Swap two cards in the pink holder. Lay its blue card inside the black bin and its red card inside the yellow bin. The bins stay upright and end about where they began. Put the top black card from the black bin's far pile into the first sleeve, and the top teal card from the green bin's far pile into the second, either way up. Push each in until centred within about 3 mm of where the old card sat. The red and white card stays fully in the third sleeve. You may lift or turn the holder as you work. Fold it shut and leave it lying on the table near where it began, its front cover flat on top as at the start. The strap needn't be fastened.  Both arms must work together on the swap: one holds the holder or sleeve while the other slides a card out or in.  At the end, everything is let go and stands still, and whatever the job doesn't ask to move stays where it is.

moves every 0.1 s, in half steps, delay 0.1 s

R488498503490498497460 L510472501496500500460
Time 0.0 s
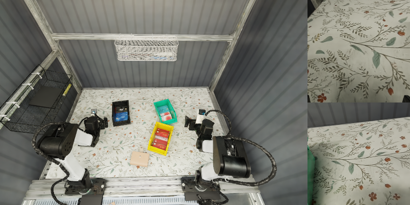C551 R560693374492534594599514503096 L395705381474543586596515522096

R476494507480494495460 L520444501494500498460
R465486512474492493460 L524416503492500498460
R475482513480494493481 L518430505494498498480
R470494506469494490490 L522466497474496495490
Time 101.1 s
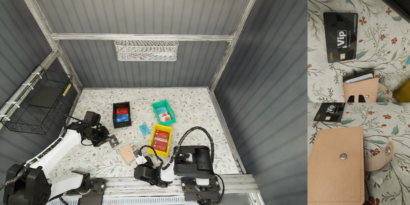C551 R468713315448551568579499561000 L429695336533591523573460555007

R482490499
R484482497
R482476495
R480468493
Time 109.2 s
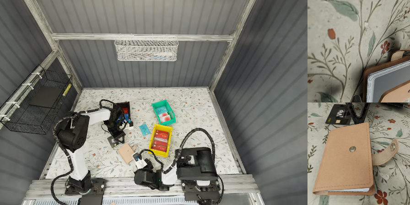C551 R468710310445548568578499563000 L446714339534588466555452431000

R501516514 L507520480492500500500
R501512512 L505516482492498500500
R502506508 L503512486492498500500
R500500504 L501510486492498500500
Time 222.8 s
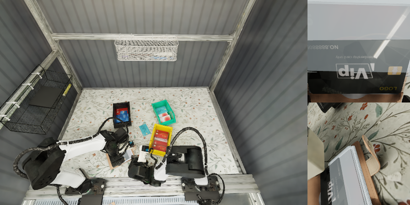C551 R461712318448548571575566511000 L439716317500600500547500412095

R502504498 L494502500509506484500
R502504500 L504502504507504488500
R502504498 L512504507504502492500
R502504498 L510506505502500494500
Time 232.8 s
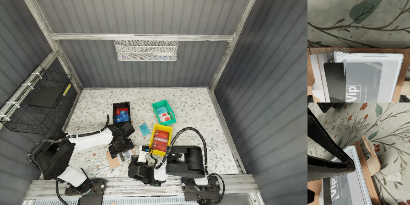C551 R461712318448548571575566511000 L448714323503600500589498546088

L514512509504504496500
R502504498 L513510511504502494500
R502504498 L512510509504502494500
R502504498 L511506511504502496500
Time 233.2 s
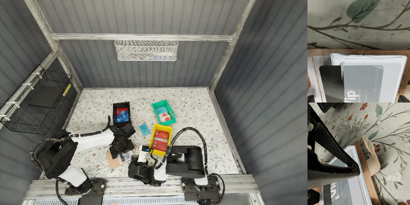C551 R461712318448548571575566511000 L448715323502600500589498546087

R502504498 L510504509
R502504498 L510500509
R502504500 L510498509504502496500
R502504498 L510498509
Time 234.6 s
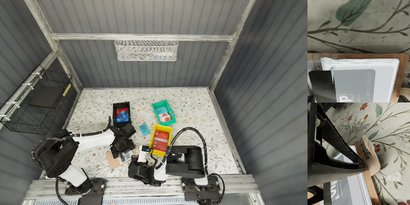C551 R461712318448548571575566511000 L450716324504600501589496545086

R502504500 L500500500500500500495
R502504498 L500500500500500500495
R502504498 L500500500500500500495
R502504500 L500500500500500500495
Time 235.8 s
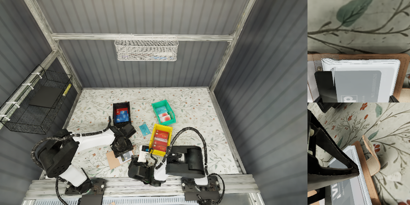C551 R461712318448548571575566511000 L450716324504600502589496545066

R502504498 L500498498498500500495
R502504498 L498498498498500500495
R502504500 L498498496498500500495
R502504498 L496500496498500502495
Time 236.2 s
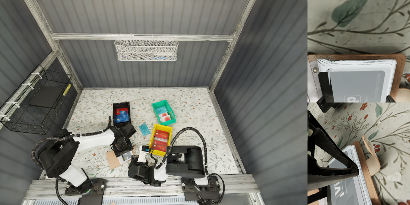C551 R461712318448548571575565511000 L450716325505600502589495545060

L496500494498500502495
L494500494498500502495
R502504500 L492500494498500502495
L492500494498500504495
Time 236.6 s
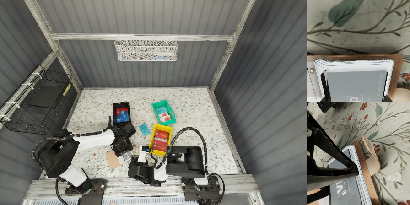C551 R461712318448548571575566511000 L451716325506600502589494545055

L492500494498500504495
R502504498 L492500494498500504509
L492500494
L492500494
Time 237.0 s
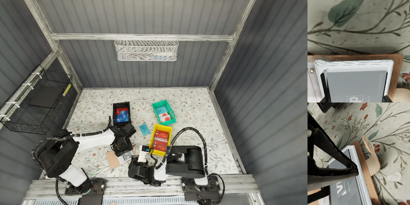C551 R461712318448548571575566511000 L451716325506600502589494545055

L492500494
L492500496
R502504498 L492500496
L492500496
R502504500 L494500496
R502504498 L494500496
R502504498 L496500496
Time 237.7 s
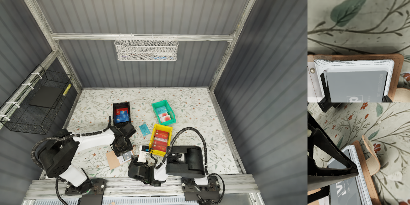C551 R461712317447548570575566511000 L450716325505600502589495545055

R502504500 L496500498
R502504500 L496500498
R504504500
R504504500
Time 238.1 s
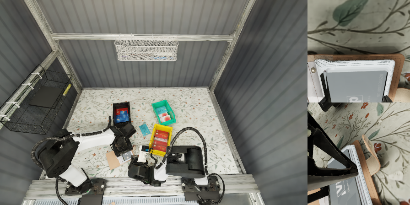C551 R461712317447548570574566511000 L450716324505600502589495545055

R504504500
R504504500
R504504500
R502502500 L500502500
L502502500
R502500500
R500498500
hold
R502494498
R502490496
R509486482
R516480473
R514482463502506498500 L504502502
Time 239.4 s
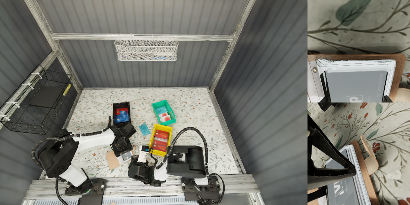C551 R462713316448550570576564511000 L449716324503600501589497545055

R508478460502510504500 L508502504
R488458471505512516500 L517502513504500492500
R483458483503510518500 L517498515509500482500
R478458495503508518500 L517496513514500473500
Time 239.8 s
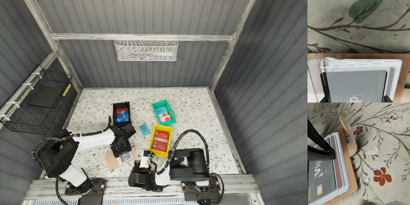C551 R466715311453553570581558510000 L448716323501600499589500545055

R476458499501506520500 L517492513518500465500
R474458499501506520500 L517490511518500461500
R474458499503504518500 L517488511518500459500
R474458499503504518500 L519488513518500459500
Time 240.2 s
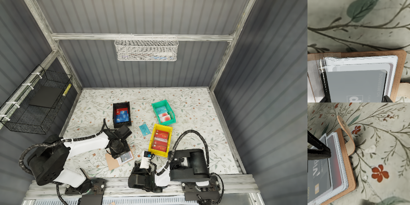C551 R466715310454553571581558508000 L448715323512599506589486544055

R474458501503504518500 L519488511518500459500
R476460501503504518500 L519488511518500459500
R476462505503504518500 L519486511518500459500
R480468505503502516500 L517486511518500459500
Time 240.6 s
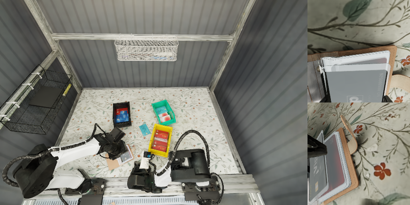C551 R466714309454553571580559508000 L448714323528595514585469542055

R486478505501502512500 L515486511518500459500
R492486504502502508500 L516486509518500461500
R494492504 L514486509516500463500
R496496502 L512486507516500463500
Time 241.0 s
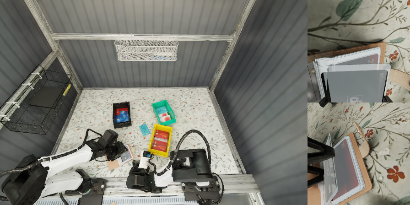C551 R464711310452550572577563508000 L448713323543588521578452539055

L512486509512500473500
L512488507509500480500
L512490507505500488500
L512490509505500488500
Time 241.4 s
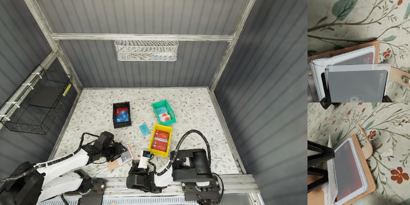C551 R463710310451549572576564508000 L449713323551582525573443537055

L510490509505500488500
L510490509505500488500
L510492507505500490500
L508492504502500494500
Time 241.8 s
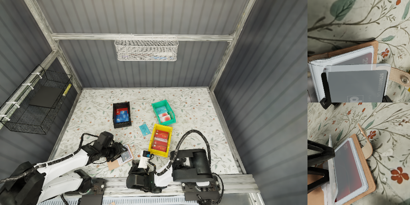C551 R463710310451549572576564508000 L449713323553581525572442537055

L506492504
L506492504
L506492504
L506492506
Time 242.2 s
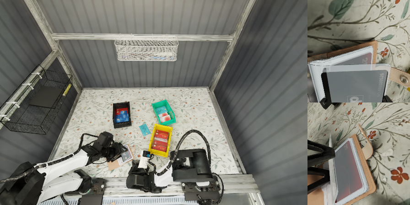C551 R463710310451549572576564508000 L449713323554581525572441537055

L504494506
L504494506
L504494506
L504494506
L504494506
L504494506
L504494506
L504494506
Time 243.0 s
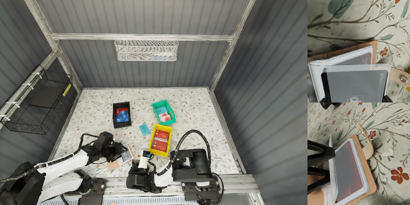C551 R463710310451549572576564508000 L449713323554580525571441538055

L504494506
L502494504
L502494504
L502496504
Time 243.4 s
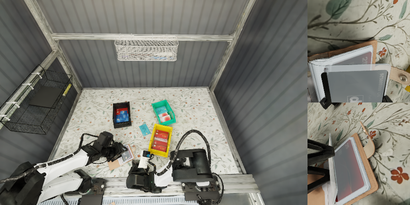C551 R463710310451549572576564508000 L450712323554580525571440537055

hold
hold
hold
hold
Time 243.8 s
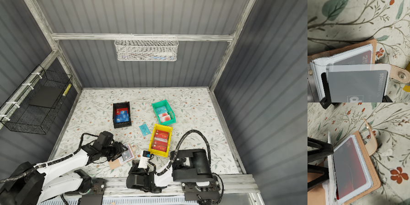C551 R463710310451549572577564508000 L450712324554580526571440537055

hold
R493500510 L498502500502500500490
R487500519
R481502523
R478504527 L498504498500500502504
R479502521 L496504496
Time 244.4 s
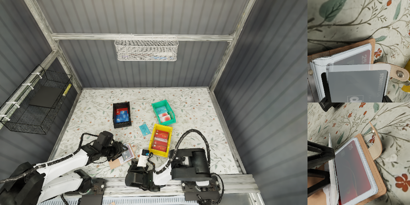C551 R462710313452549573577564507000 L450711324555579527570439537055

R479500517 L496504496
R483498509 L496504498
R488500503 L496504496
R492502500 L498504496498500502514
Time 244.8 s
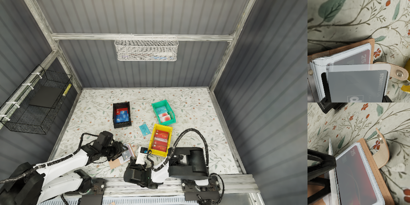C551 R460710315453549573577563507000 L450711324555579527570439536055

R492500500 L498504496498500502509
R492500500 L498504498498500502505
R492500500 L500502498
R494500500 L492490494
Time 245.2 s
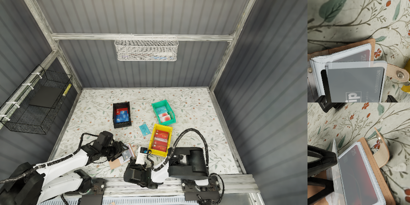C551 R460710315452550572577563508000 L450711324555579527570439537064

R496500502 L486476491
L481462489500500500460
L480454491500502498460
L479464489498502502463
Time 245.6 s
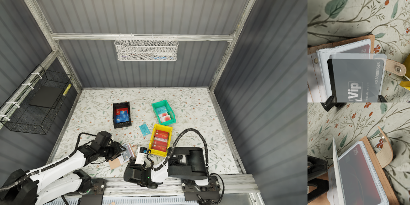C551 R459710315451549572577564508000 L448708323554579528570439537035

L479474483494504504483
R498492500 L481478477494506504492
R494484500 L481478479494504504500
R488476497 L483476479494504502500
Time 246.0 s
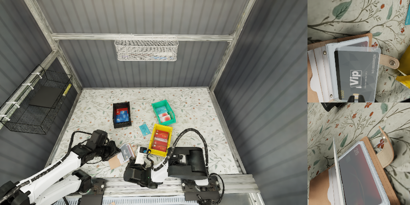C551 R459710315451549572576564508000 L444703322553580528571440537007

R484470495 L485474481494504502500
R475466489 L483474481494504502500
R467464484 L485474481496504502500
R461468480 L483474481496504502500
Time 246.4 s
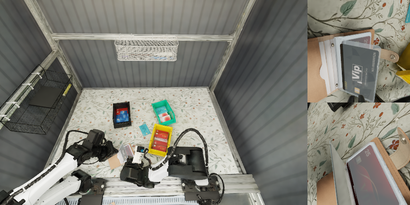C551 R454707315451549572576564508000 L441700320551582527572442538007

R460478472 L485474481496504502500
R464500470 L483474481496504502500
R468520470502504492500 L485474481496504502500
R487524481502504492500 L491482485496504500500
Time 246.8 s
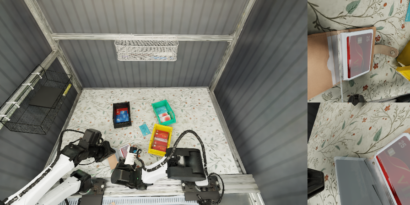C551 R445702311448548571574567509000 L438696318550583526573444539007

R501516490502506492500 L497488488496504500500
R536496498502506496500 L502492492
R558482499502506498500 L504492496
R583484513502504498500 L506498500
